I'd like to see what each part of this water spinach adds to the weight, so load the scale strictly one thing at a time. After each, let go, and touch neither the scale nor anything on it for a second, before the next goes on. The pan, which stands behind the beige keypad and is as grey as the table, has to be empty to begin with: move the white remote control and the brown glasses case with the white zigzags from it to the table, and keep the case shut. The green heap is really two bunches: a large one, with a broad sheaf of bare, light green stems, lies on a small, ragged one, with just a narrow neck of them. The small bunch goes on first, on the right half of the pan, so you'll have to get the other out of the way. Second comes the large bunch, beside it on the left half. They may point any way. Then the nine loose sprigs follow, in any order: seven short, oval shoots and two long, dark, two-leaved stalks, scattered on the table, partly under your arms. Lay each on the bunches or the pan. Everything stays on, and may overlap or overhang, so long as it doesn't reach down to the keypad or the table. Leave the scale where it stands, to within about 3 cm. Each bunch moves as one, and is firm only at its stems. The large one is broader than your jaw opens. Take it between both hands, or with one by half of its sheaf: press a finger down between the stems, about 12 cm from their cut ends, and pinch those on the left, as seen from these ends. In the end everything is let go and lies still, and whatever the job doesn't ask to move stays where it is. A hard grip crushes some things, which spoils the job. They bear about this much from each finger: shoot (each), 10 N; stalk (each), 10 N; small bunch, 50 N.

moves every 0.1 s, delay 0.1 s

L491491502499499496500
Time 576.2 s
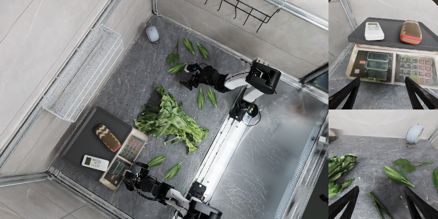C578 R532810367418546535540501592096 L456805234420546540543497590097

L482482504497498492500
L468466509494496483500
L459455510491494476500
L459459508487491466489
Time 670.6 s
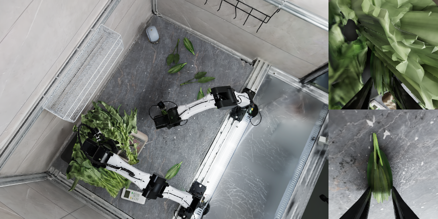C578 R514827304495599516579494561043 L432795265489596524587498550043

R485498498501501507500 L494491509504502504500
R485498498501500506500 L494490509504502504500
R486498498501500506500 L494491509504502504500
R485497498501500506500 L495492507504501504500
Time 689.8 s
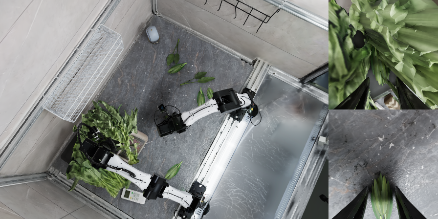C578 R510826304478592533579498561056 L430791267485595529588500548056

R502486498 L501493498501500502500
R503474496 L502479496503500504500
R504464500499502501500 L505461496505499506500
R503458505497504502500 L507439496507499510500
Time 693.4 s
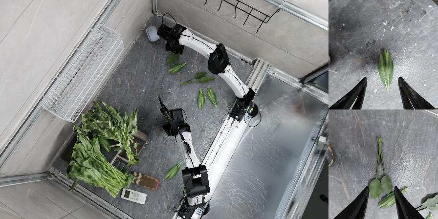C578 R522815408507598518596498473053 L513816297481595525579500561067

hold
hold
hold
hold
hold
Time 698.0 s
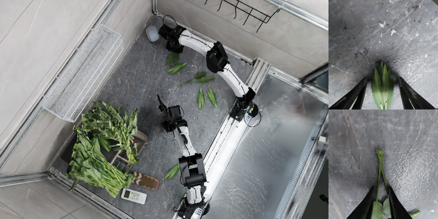C578 R522827414505598519596500472027 L511827303480595525578500562067

R505501498
R505501498
R504501498
R503501498
R503501498
R503501498
R503501498
R504501498
R504501498
R504501498
R504501498
R504501498499500498509
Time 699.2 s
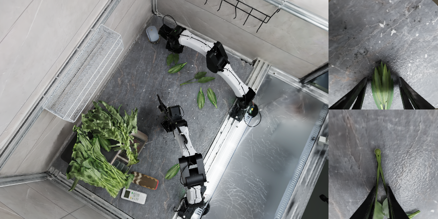C578 R522827414505598519596500472025 L511827303480595525578500562067

R504501498499500498509
R503501498499500499506
hold
hold
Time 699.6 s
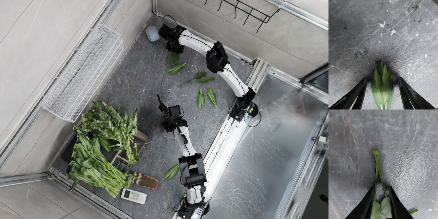C578 R523826414507598519596499472033 L511827303480595525578500562067

hold
R500501498499500500489
R500501498499500500489
R500501499500500500493
R501501499
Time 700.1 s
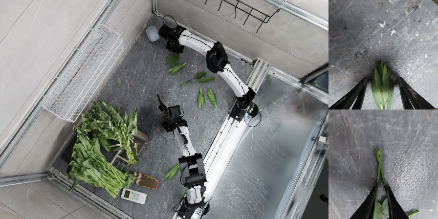C578 R522827414506598519596499472024 L511827303480595525578500562067

R501501499
R502501499
R502501499
R502501499
R502501498
R502501498
R502501498
R502501498
R502501498
R502501499
R502501499 L500501499500500500485
R502501499 L500501499500500500485
R502501499 L500501499500500500491
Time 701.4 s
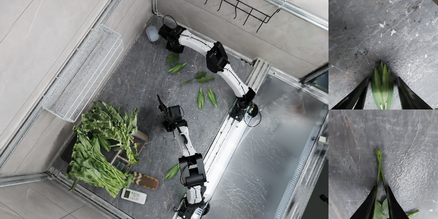C578 R522827414506598519596499472024 L511827303480595525578500562057

R502501499
R502501499
R502501498
R502501498 L500500498500500500488
R502501498 L500501498500500500488
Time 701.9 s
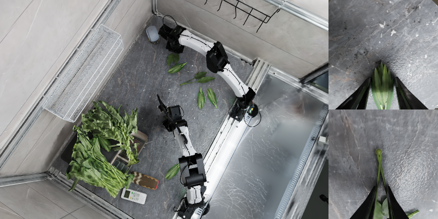C578 R522827414506598519596499472024 L511827303480595525578500562050

R502501498 L500501498499500500493
R502501498
R502501499 L500501498
R502501499
R502501499 L500501498
R502501499
R502501499
R502501498
R502501498
R502501498
R502501499
R502501499
R502492498 L500491499
R501482498499499499500 L500482499
R500472487499497499500 L493465498501502501500
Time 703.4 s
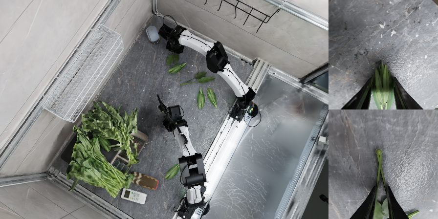C578 R523827414507598519596499472024 L511827303479595524578501563043

R497462478500495500500 L487450499503504501500
R491456459501491503500 L473431499506506502500
R486450440502487505500 L461412502511507504500
R480447425503482507500 L451400506515510505500
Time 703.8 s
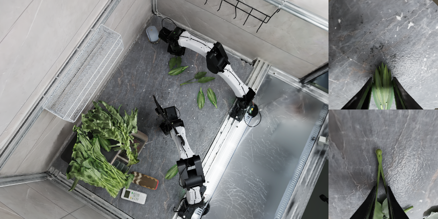C578 R526826405514598513597489477024 L505822296480597514578507562043

R472447422505480511500 L448399505516513506500
R470453423505478513500 L447406502515516506500
R471460424504477514500 L448412498514518507500
R473467424503477514500 L446416497514519508500
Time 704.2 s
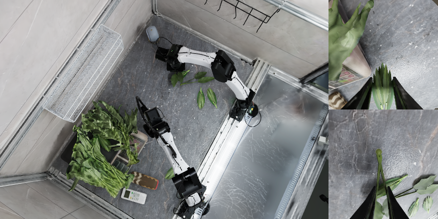C578 R524819379514598513599487497024 L487803293476595520580508559043

R473471423503476513500 L445415497515520509500
R472473421503476514500 L442418498516520511500
R471475420502476514500 L441426498515520512500
R473478420501478514500 L438441497514520513500
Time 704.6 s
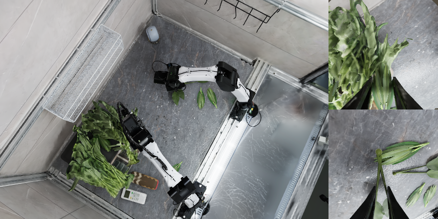C578 R520817348508598516595488528024 L461781285471591530586511550043

R473479421501479514500 L437449497513520514500
R475483426500483513500 L438457498513520515500
R476486431500486513500 L439460500514519516500
R476492442500490512500 L449474504513518514500
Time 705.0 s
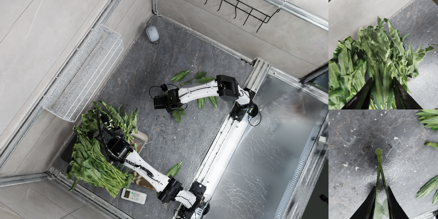C578 R517818322501599517585490551024 L437774278467587536589517542043

R475498449500493511500 L457486508512516513500
R475505463500496510500 L472503513510515509500
R476507473499498511500 L480511519509514509500
R477504486499500511500 L487513523509512507500
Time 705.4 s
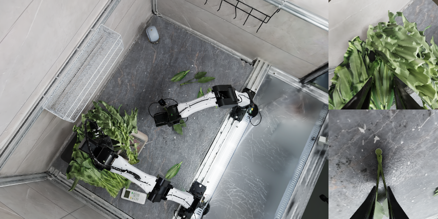C578 R516824307500598517579490561024 L425781272469587539592518534043

R477502493499501512500 L490514524509509506500
R482498496499501510500 L489503525510507507500
R484495496499501509500 L490496524511506508500
R484495496499501509500 L489485524512505509500
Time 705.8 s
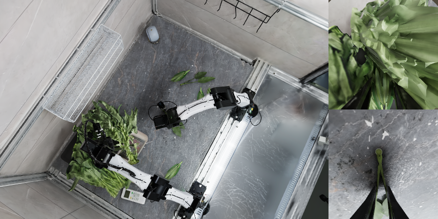C578 R514827305497599517579492561024 L425794272475589537595514529043

R484496496499501509500 L489481522511504509500
R484495496499501509500 L489479521510504509500
R484495496499501509500 L489479520510504509500
R484496496499501509500 L489479520510504509500
